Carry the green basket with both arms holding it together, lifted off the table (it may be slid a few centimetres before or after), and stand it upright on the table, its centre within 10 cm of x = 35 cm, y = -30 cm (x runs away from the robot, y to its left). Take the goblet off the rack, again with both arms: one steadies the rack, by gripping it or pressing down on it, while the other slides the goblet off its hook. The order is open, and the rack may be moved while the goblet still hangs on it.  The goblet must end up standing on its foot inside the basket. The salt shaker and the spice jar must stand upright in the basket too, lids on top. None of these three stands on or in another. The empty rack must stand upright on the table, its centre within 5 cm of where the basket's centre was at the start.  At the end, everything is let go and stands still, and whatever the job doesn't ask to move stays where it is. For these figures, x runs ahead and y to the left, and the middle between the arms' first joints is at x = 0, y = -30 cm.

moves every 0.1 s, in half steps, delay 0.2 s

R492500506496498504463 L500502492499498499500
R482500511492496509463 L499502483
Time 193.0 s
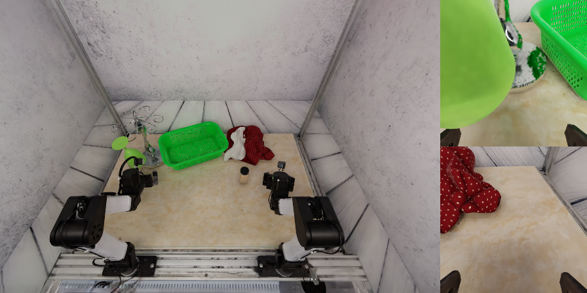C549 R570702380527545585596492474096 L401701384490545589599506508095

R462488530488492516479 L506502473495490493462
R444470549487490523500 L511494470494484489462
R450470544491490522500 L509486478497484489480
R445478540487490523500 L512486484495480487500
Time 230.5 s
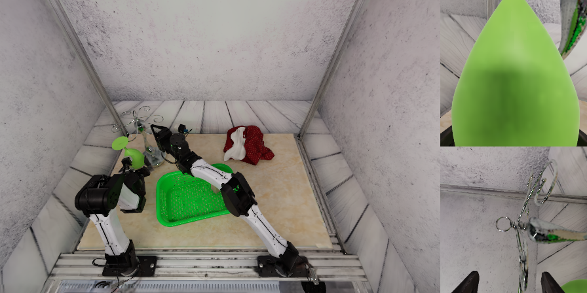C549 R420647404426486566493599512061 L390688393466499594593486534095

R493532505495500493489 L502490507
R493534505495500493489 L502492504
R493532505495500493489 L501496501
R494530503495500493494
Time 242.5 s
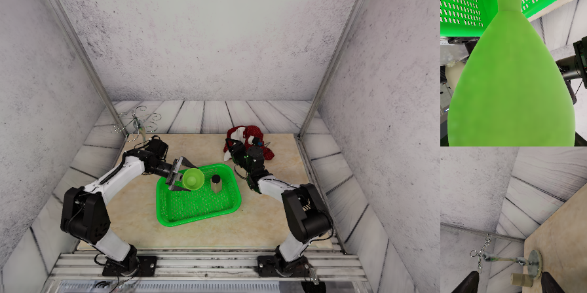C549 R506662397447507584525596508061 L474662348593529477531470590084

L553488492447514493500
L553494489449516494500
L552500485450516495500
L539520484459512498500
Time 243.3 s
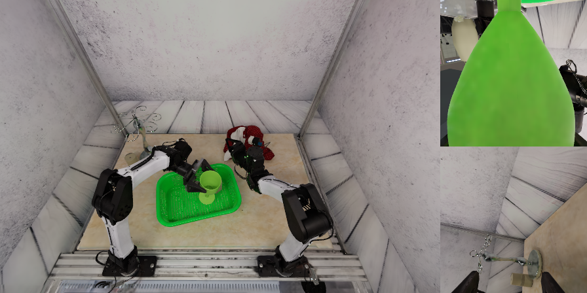C549 R506662397447507584525596508061 L489665345589511456544502590084

L500566500
L499550499
L500542500
L500538500496500499500
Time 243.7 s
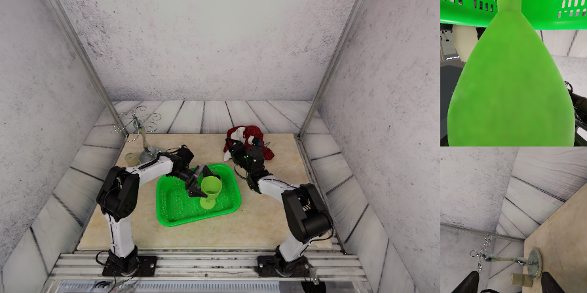C549 R506662397447507584525596508061 L489675345589511456544504590084

L500536497
L500532497493500502500
L498532496493500502500
L498532496493500502500
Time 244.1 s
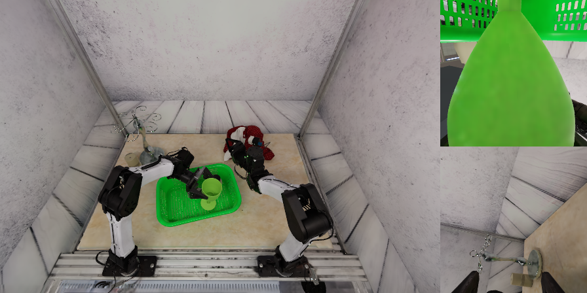C549 R506662397447507584525596508061 L489679345589510456544504590084

L497532494493500502500
L497528492492500503500
L497520494493500502500
L497516494493500502500
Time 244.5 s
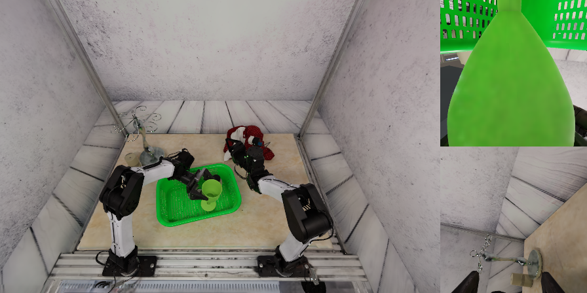C549 R506662397447507584525596508061 L489682345589510456544504590084

L497514494493500502500
L497514494493500502500
L497514494493500502500
L497514494493500502514
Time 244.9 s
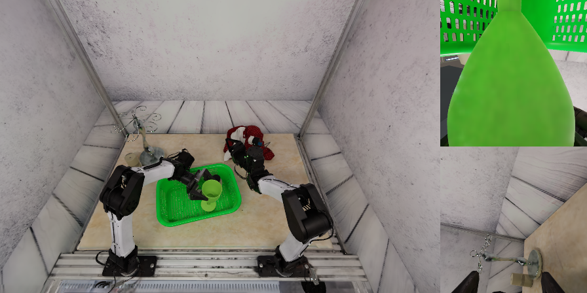C549 R506662397447507584525596508061 L489682345589510456544504590084

L498510496496500502512
L500504497497500500509
hold
hold
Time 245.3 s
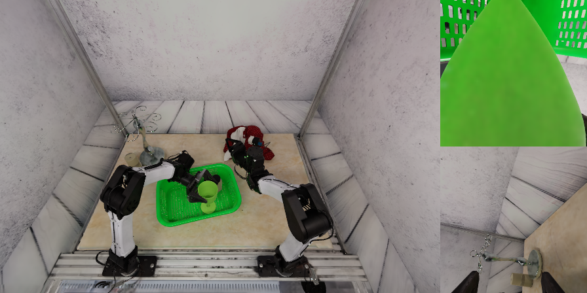C549 R506662397447507584525596508061 L489683344589509456544507590094

hold
hold
hold
hold
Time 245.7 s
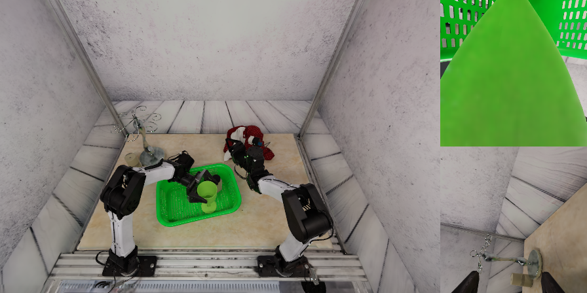C549 R506662397447507584525596508061 L489684344589509456544508590094

hold
L490490502501498501500
L483480504500494503500
L464452510506488503500
L446422515514484502500
L433388523529480504500
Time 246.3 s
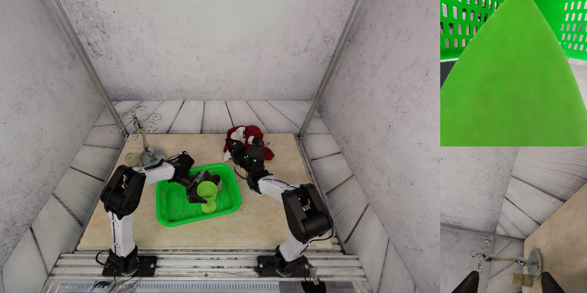C549 R506662397447507584525596508061 L488683344589509456543509590094

L433372526538480505500
L436364523550482507500
L436364520553484510500
L436390520555484514500
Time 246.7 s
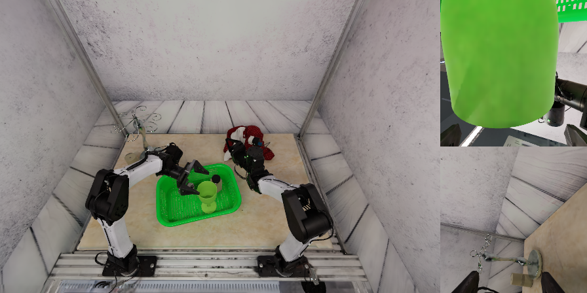C549 R506662397447507584525596508061 L478665350594515469532495594094

L434418516553486516500
L431462511552486520500
L428490511553486521500
L425506511558486523500
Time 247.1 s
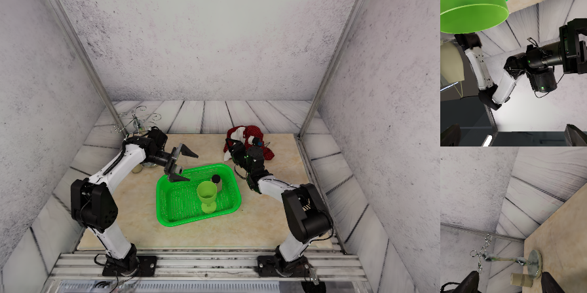C549 R506662397447507584525596508061 L469650355595525482525472593094

L425514511562488524500
L424520512562488527500
L423522517562488529500
L420522520564490531500
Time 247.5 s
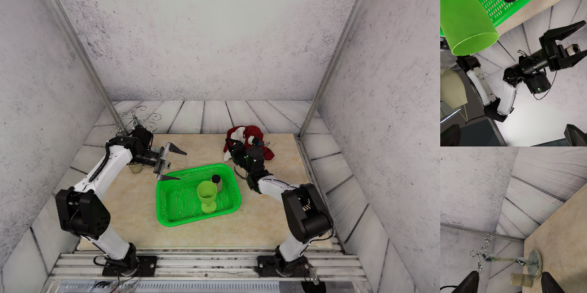C549 R506662397447507584525596508061 L458652356593537497521454586094

L420520522564490534500
L420520522564492536500
L420520522564492539500
L419518524562494542500
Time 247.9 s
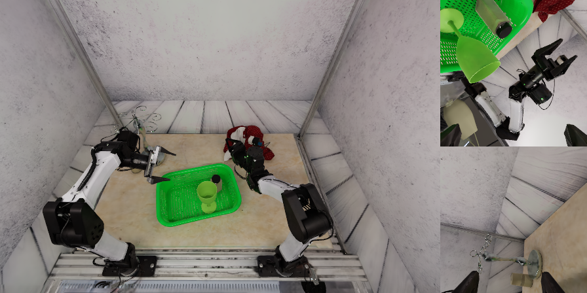C549 R506662397447507584525596508061 L446656358587547513522438575094

L418518525560494544500
L415518528559494548500
L414518527558496550500
L411516527556496551500
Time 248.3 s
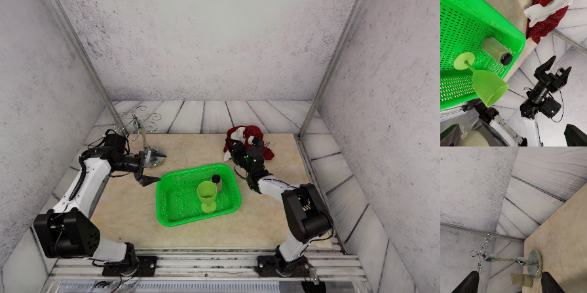C549 R506662397447507584525596508061 L435660360578556529531427561094

L409514529554498554500
L409514529551498557500
L409512529550500558500
L408512530548500560500
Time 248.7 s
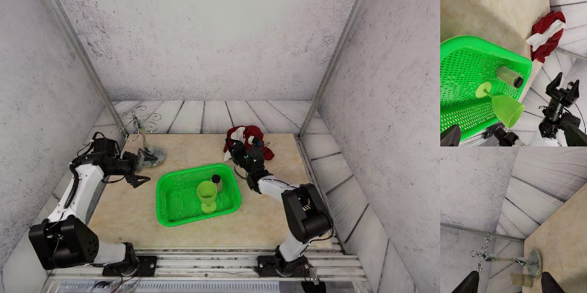C549 R506662397447507584525596508061 L423664363565564542544424547094

L407512534547500561500
L407512543547502564500
L411514551546504566500
L411514560544508567500
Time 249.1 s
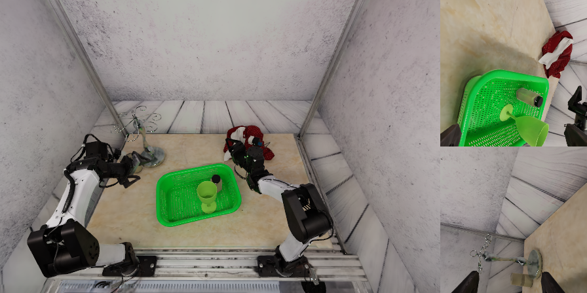C549 R506662397447507584525596508061 L412669365549569553560429536094

L411514565543508569500
L410516572539510570500
L409522574535508569500
L406522574533508571500
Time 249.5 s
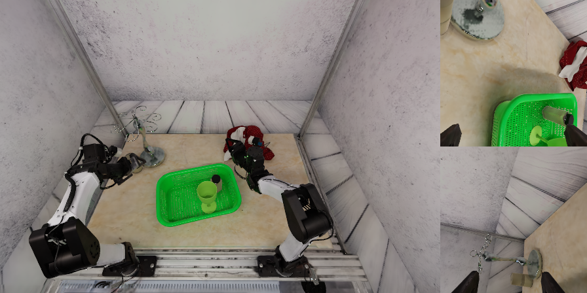C549 R506662397447507584525596508061 L403674372534571562578442523094

L405520573532508572500
L407516570530508571500
L414510568527506565500
L424502558524504557500
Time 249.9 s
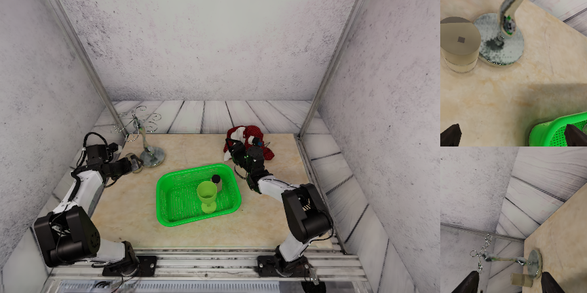C549 R506662397447507584525596508061 L393682380519572567592463514094

L432496552522502550500
L438492544519502544500
L444492538516500539500
L449492532514500535500
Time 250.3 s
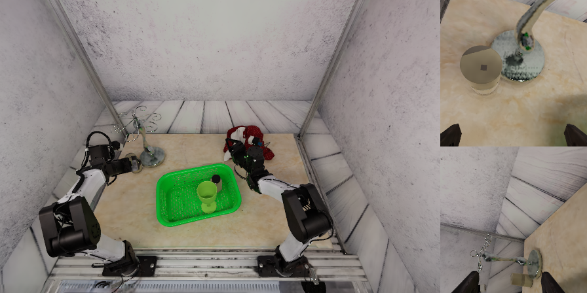C549 R506662397447507584525596508061 L386685385508571570598480509094

L453490528513500531500
L459488525513500528500
L460490523513498525500
L463494523511498524500
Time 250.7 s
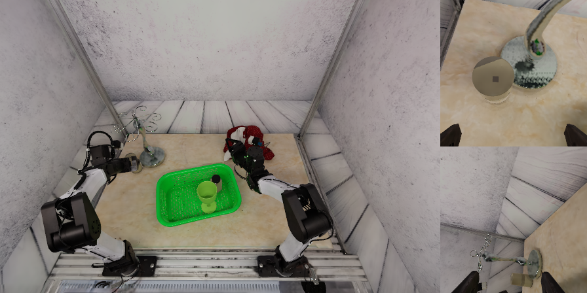C549 R506662397447507584525596508061 L383687388502569572599489507094

L464496522510498522500
L467492519509498519500
L470486516509498517500
L472482513509496514500
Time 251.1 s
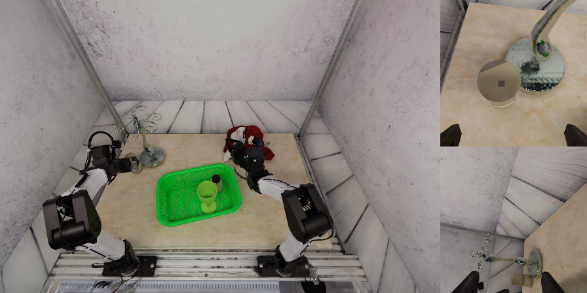C549 R506662397447507584525596508061 L381689389500569572600494506094

L472484513509496514500
L475484513509496514500
L475484513508496512500
L479486511506498511500
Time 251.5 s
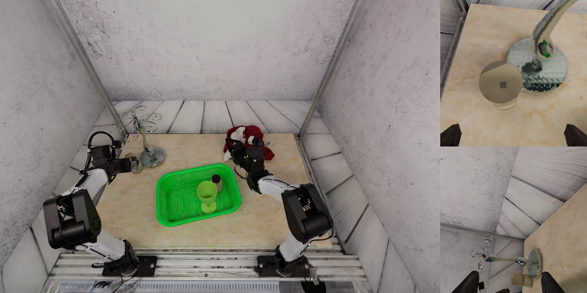C549 R506662397447507584525596508061 L381688390499568573600495507094

L485490508505498507500
L492492506
L496492504
L500496503
